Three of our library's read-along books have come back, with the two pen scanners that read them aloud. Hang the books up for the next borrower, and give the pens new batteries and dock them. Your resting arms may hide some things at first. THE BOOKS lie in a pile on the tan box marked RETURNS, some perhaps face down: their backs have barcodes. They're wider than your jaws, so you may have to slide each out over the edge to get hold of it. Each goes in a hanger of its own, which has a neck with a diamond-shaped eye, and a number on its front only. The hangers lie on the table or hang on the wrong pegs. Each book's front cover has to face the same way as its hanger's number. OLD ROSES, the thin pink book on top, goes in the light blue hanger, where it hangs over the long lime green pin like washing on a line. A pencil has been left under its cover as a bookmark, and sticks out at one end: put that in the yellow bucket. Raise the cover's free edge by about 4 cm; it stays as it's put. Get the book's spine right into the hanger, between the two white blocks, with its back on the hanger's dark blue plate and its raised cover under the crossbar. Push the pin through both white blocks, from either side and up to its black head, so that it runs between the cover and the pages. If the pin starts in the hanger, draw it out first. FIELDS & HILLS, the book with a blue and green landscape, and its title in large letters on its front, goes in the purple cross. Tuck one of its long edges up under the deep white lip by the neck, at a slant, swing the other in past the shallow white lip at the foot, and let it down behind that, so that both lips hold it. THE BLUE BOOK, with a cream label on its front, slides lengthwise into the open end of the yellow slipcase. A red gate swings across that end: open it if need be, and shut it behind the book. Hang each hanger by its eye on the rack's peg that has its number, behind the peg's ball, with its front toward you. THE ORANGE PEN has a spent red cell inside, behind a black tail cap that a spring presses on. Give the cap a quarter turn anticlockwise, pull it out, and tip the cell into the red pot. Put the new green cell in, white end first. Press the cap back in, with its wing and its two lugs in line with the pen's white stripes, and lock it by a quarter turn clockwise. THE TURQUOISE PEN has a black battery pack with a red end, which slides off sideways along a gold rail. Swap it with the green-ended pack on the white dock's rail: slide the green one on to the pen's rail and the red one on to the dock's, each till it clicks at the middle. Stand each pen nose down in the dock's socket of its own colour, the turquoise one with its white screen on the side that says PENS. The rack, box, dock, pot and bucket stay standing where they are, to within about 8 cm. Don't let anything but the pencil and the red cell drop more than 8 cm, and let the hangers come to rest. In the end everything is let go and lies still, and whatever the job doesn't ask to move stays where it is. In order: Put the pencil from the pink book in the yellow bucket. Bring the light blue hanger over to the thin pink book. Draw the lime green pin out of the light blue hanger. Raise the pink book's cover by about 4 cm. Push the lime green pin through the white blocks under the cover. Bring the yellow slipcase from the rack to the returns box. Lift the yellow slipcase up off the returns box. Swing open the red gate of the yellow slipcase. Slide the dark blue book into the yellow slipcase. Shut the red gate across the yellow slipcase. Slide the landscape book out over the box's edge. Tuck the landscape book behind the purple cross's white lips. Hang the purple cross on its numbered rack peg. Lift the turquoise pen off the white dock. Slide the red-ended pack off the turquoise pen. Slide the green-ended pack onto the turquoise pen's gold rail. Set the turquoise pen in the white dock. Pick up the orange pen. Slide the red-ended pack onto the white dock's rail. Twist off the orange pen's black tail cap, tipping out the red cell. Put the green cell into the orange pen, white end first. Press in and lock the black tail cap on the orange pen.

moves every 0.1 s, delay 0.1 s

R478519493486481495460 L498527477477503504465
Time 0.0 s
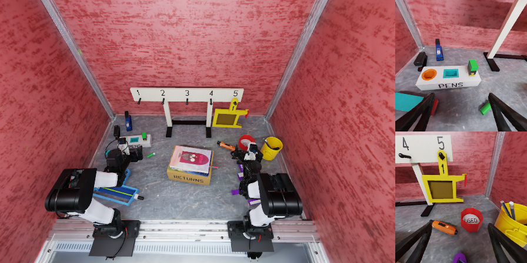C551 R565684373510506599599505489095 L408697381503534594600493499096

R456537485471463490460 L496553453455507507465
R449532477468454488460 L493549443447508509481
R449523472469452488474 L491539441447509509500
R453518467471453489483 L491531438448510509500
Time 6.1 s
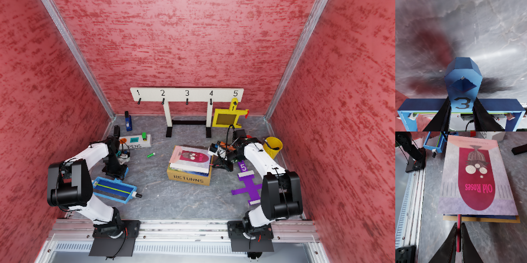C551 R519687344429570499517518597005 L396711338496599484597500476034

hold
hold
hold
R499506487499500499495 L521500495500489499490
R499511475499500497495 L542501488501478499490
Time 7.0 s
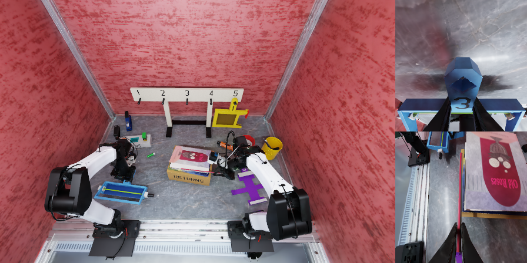C551 R520686332433575500515514598005 L410709333498599486599501488034

R567477479505490460495 L505504491497494499490
R572469488507490459495 L502505493497496500490
R574468495506491459495 L502505493497497500490
R575468500506492458495 L501505493497497500490
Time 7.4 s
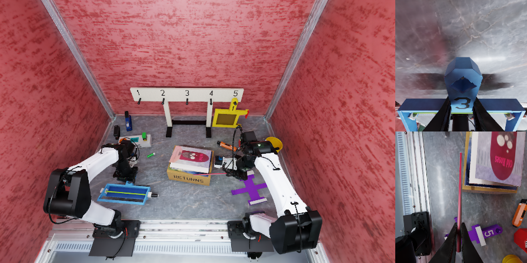C551 R536675329461592506511498599005 L413709332499599486600500492034

R578470515506494455495 L501505493497497500490
R582472528506496452495 L501505493498498500490
R581474541506499449495 L501503495
R580473549507501447495 L501502498
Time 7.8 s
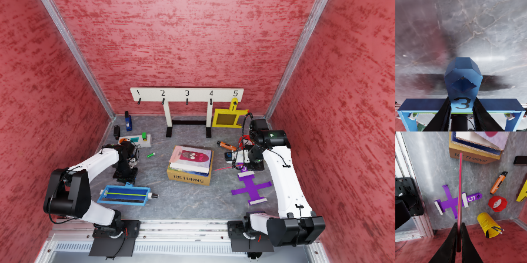C551 R556663336499598518503482598005 L413710330499599484600500494034

R575467551508503447495
R572460552508504447495
R568458552508505448495
R565458551506506450495
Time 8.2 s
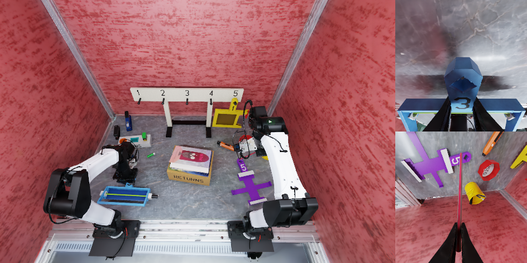C551 R576654350543587525494475597005 L413710330499599483600500495034

R556469546504507457495
R549476542502507463495
R544484537502508468495
R540488536501508472495
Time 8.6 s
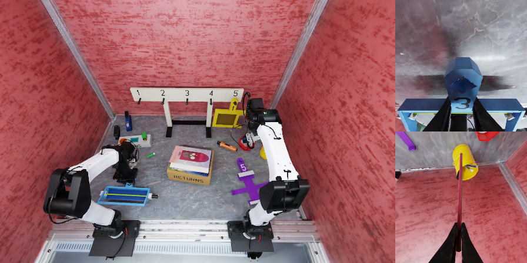C551 R589647363571565525488475596005 L413710330499599484600500495034

R534502533502506478495
R529515531503505484495
R524528525502504489495
R521538522501503492495
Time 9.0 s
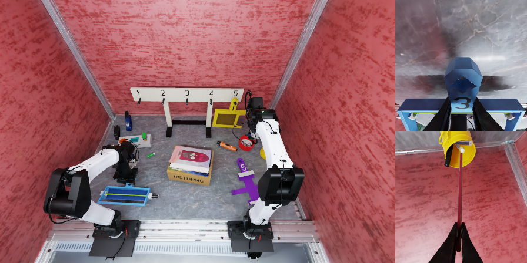C551 R597649372581553524488475596005 L413710330499599484600500495034

R520544519499503493495
R520547516499503493495
R520547514498503494495
R519548512497503494495
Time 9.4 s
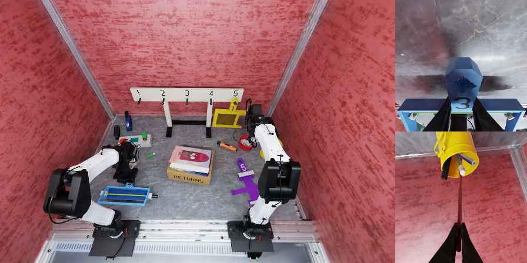C551 R601663375582552522488478597005 L413710330499599484600500495034

R515532509498502495495
R511518507500502495495
R508506504501502495495
R508504503500502496495
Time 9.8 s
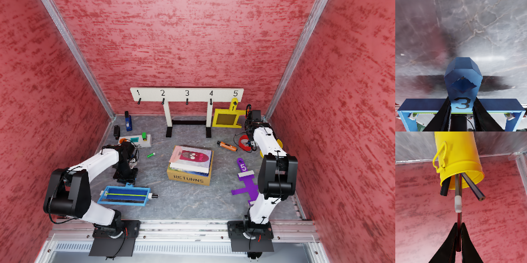C551 R604672378583552521488479597005 L413710330499599484600500495034

R507505500499502496495
R507506499498502496495
R507506498498502496495
R505505498498502497495
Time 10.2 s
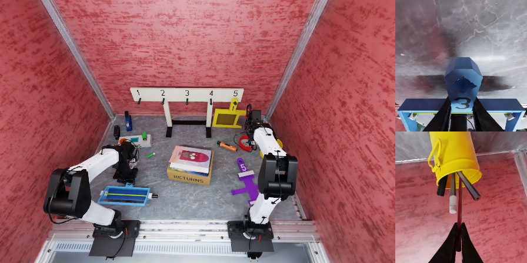C551 R604672378584550522488478597005 L413710330499599484600500495034

R504502499498502498495
hold
hold
R500497500
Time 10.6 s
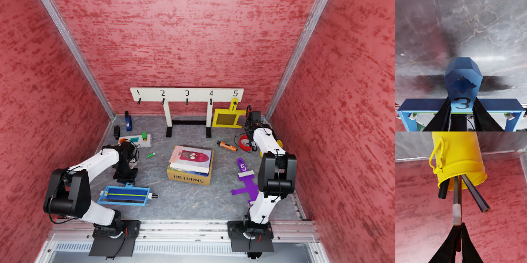C551 R606674378585549519489481598005 L413710330499599484600500495034

R500497500
R499497500
R499497501
R500497501
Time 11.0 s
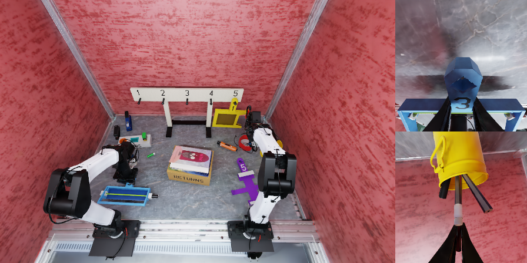C551 R606674378585549519489481598005 L413710330499599484600500495034

R500498501
hold
hold
hold
R501499499501500500525
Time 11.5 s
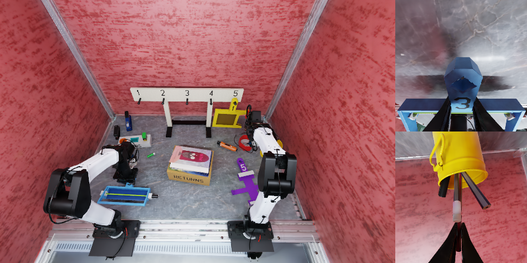C551 R606673378585549519489481598005 L413710330499599484600500495034

R502499498500501499525
R502499498500501499519
R501499499
hold
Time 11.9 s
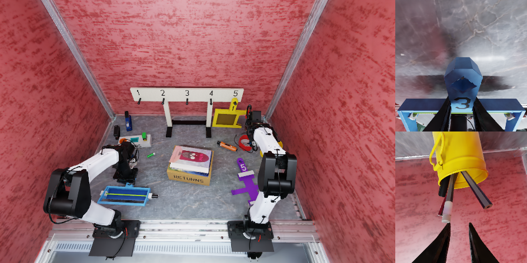C551 R606673378585549518490481598029 L413710330499599484600500495034

hold
R486494490498501500500
R471488481496503501500
R450488477498500507511
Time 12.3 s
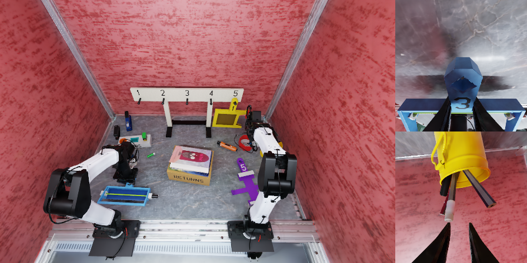C551 R605672376586549516492482598029 L413710330499599484600500495034

R434490476501497513511
R426500467502496520506
R424504460503496525500
R423507456504497528500
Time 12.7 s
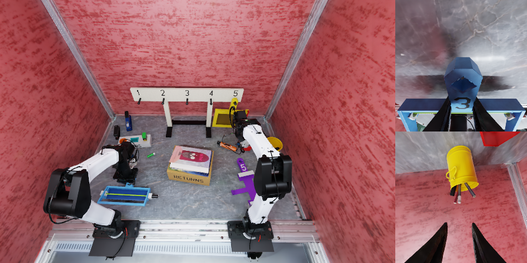C551 R586670372580556521489480597039 L413710330499599484600500495034

R422510455503497529500
R423515454501497528500
R424518453499497527500
R427517454498498526500
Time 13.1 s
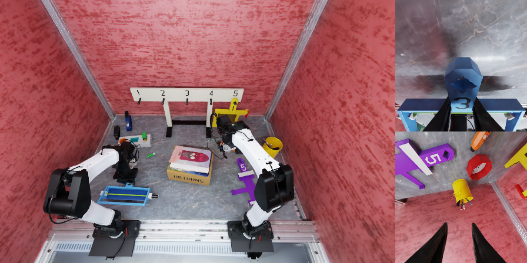C551 R561670363562572532487469594039 L413710330499599484600500495034

R430514456498499525500
R432510456498499525500
R431508456498499525500
R430505456498499526500
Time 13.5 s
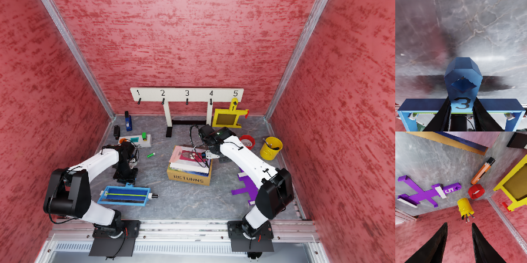C551 R538673353543583536488465593039 L413710330499599484600500495034

R428503456498499527500
R428503458498499527500
R428503460498499527500
R425507462497500528500
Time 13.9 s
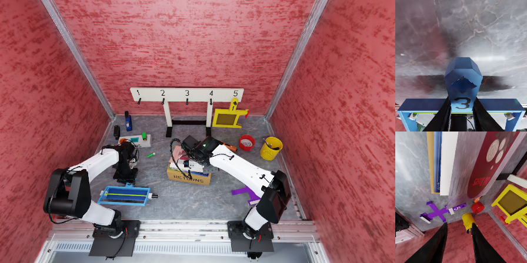C551 R516674341523589538491463592039 L413710330499599484600500495034

R420511464496500529500
R416519465495500528500
R413526467494500527500
R413532468493500525500
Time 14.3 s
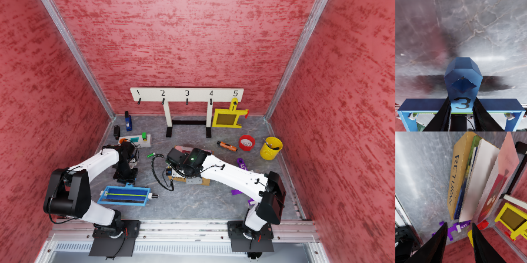C551 R494678331501592538496462592039 L413710330499599484600500495034

R415535468493500525500
R420538467492499523500
R424541466492498521500
R429543464491498519500
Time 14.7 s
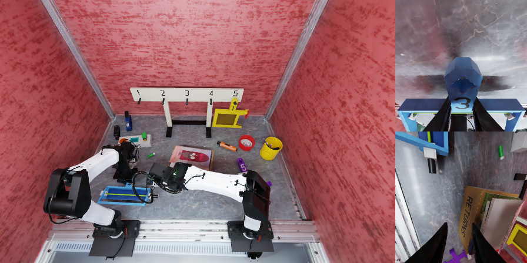C551 R470688323483592535502465594039 L413710330499599484600500495034

R432544463491498517500
R452531471492498513500
R470517481494499510500
R484503489495499508500
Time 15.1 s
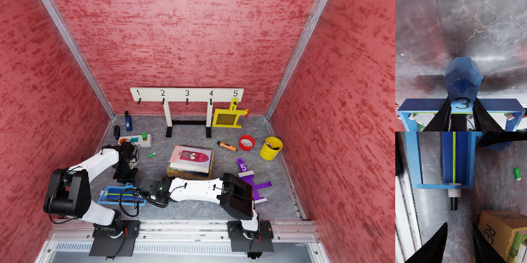C551 R454701314473591530504470595039 L413710330499599484600500495034

R490500491496499506500
R493502491496498504500
R495502491496498503500
R497503492497498502500
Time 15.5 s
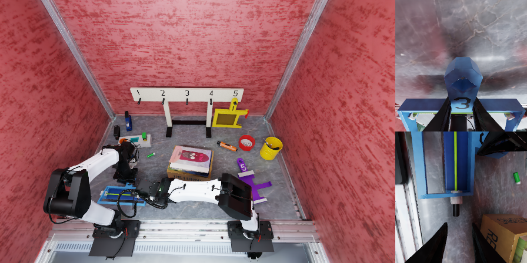C551 R451700314469590530506471595039 L413710330499599484600500495034

R499502494
R500501496
R500499498
hold
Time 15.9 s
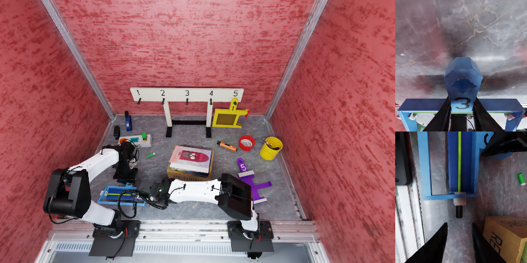C551 R451702313468591527505473596039 L413710330499599484600500495034

R500498499
R500498500
R500498500
R500498500
R500498500
R500498500
R500498499
R500498500
R500498500
R500498500
hold
R500498500
R500498500
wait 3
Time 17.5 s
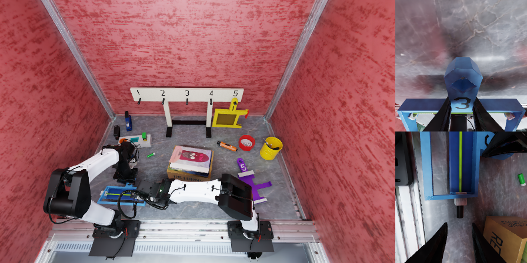C551 R451701312467591527505473596039 L413710330499599484600500495034

hold
R496506502500500501500
R492510504
R489514505500500502500
R491515505
R492519505
R494523504
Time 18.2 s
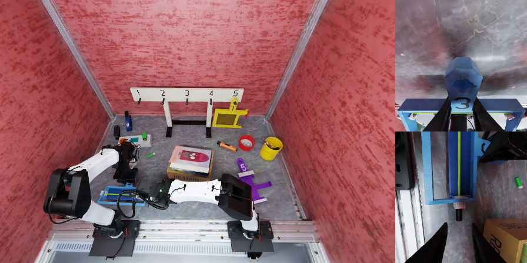C551 R449700313464589528506473596039 L413710330499599484600500495034

R496527504499499497500
R497528504499499496500
R497528504499499496500
R497527505499500497500
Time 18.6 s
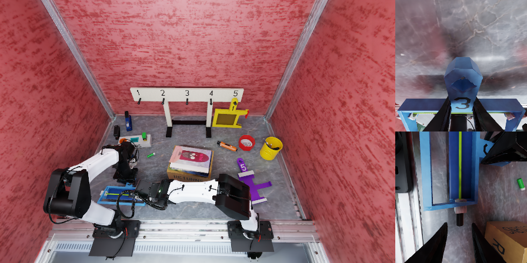C551 R447703313464589527506473596039 L413710330499599484600500495034

R498524505
R499520505
R500519505
R501519505500500497500
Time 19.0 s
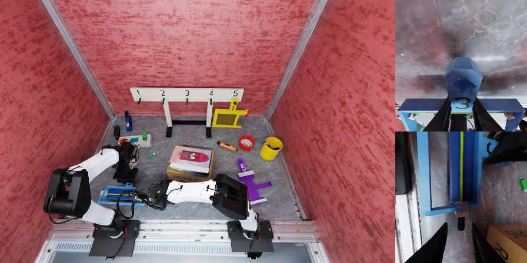C551 R446704313463589527505473596039 L413710330499599484600500495034

R502519505500500496500
R502520505500500496500
R503518505500500496500
R502511504
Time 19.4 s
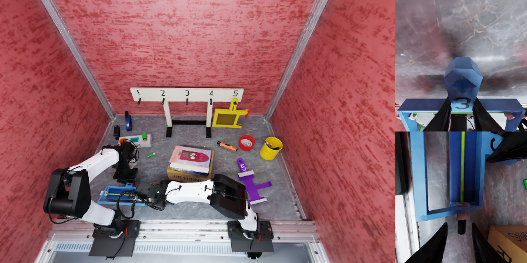C551 R447708313465590527505473596039 L413710330499599484600500495034

R501503502
hold
hold
hold
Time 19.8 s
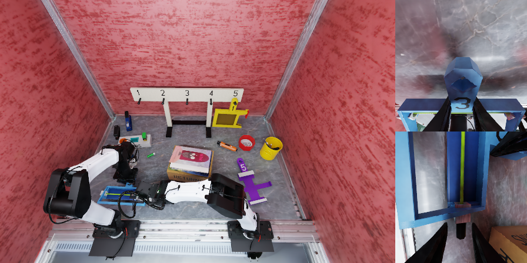C551 R447710314466590527504473596039 L413710330499599484600500495034

hold
R500499499500500500460
R500499499500500500460
R500499499499500501482
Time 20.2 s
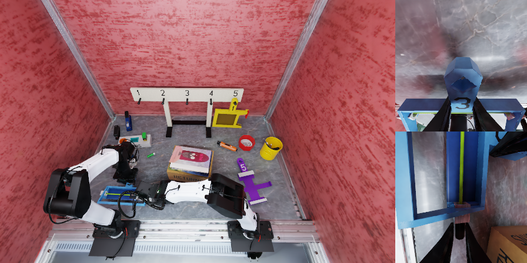C551 R447709314466590527505473596016 L413710330499599484600500495034

R500500498499500500485
R500499498499500500485
R501499498499500500485
R500499498
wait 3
R506499499
R512499499500499501490
R518499498
R524499498
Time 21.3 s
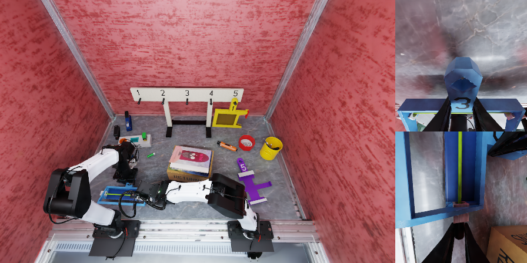C551 R448710314465590527505473596015 L413710330499599484600500495034

R531499497
R538500497
R545500497
R548500498
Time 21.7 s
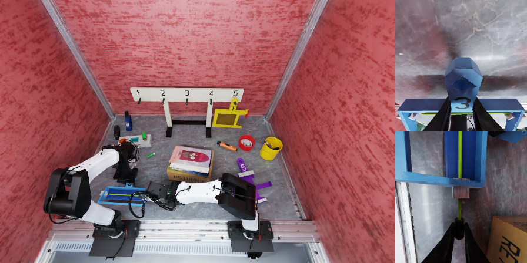C551 R458710314465590527506473596015 L413710330499599483600500495034

R534500499
R533500499500498498490
R535500498
R532500498
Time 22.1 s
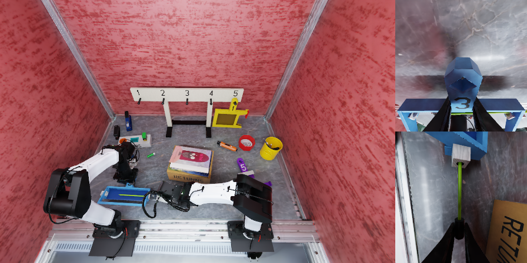C551 R469710313465590526506474596015 L413710330500599484600499494034

R537501497500498497490
R538501498500498498490
R532501498500498498490
R536502497500498497490
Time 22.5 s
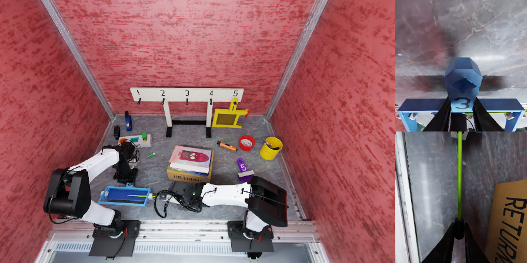C551 R480710313465590526506474597015 L413710330500599484600499494034

R537502497501498497490
R533502496500497497490
R537502496500497497490
R540503496500497497490
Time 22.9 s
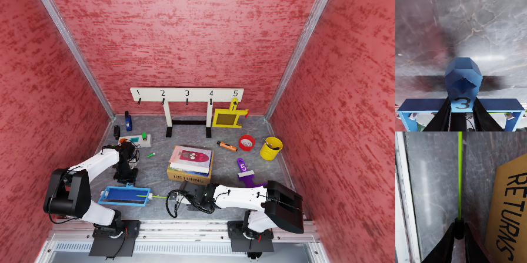C551 R490710312466590526506474596015 L413710330500599484600499495034

R535503495500497497490
R534502495500497497490
R530503496500497497490
R531503496499497497490
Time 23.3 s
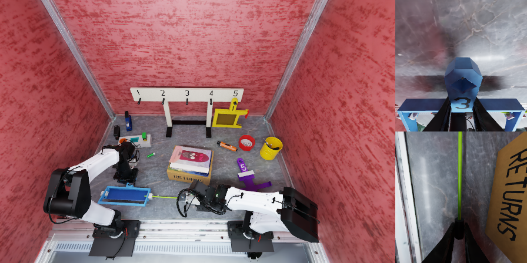C551 R500710311466590526506474596015 L413710330500599484600499495034

R524503497499497497490
R520502497500497497490
R518502498500498498490
R519502498
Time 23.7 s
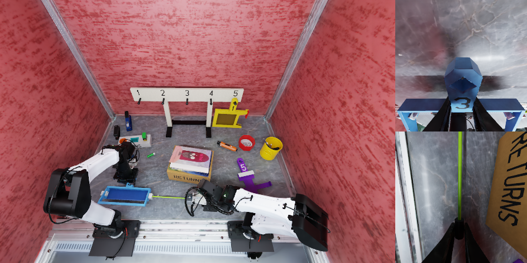C551 R507710311466591526506475597015 L413710330500599484600499495034

R516502498
R514501499
R512501501502499499490
R511499502
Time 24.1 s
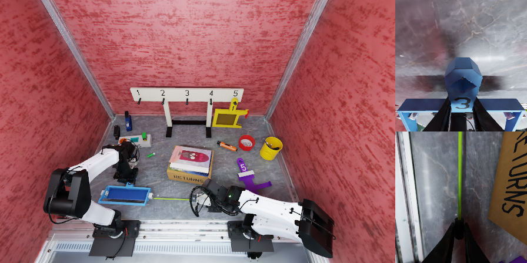C551 R511711310467591524504476597015 L413710331500599485600500495034

R511499503
R507499503
R505499503
R503500502
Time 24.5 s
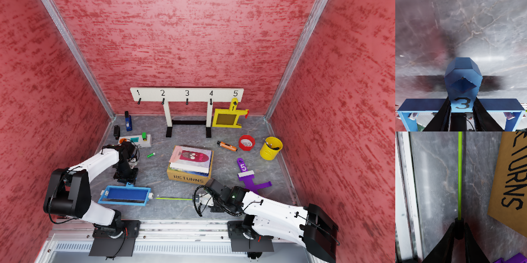C551 R514710310467591525504475597015 L413710331500599485600500495034

R502500503
R502499503
R502499503
R501499503
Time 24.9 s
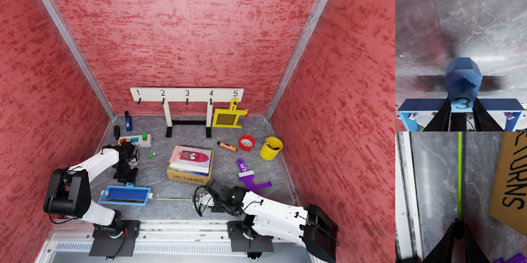C551 R514711310467591524503475597015 L413710331500599485600500495034

R501499503
R501500502
R500500502
hold
